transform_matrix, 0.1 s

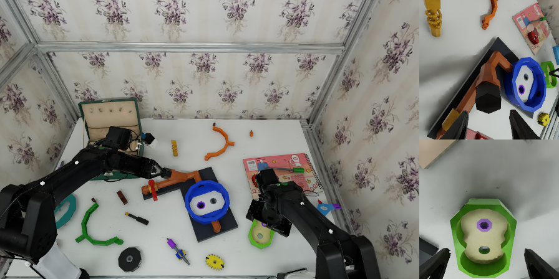R 205 -268 51, 6 -5 -100, -45 -89 2, 88. L 366 110 131, 24 -66 -71, -50 -71 49, 48. Camera -113 -62 867, 65 -1 -76, 0 -100 2
right matrix: 0.889 -0.455 0.056 0.205 -0.453 -0.890 -0.046 -0.268 0.071 0.016 -0.997 0.051; gripper: 0.088
left matrix: 0.830 -0.505 0.238 0.366 -0.242 -0.710 -0.661 0.110 0.503 0.491 -0.711 0.131; gripper: 0.048

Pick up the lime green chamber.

right matrix: 0.885 -0.458 0.083 0.213 -0.457 -0.889 -0.035 -0.268 0.090 -0.007 -0.996 0.038; gripper: 0.089
left matrix: 0.829 -0.506 0.238 0.366 -0.243 -0.710 -0.661 0.110 0.503 0.490 -0.711 0.131
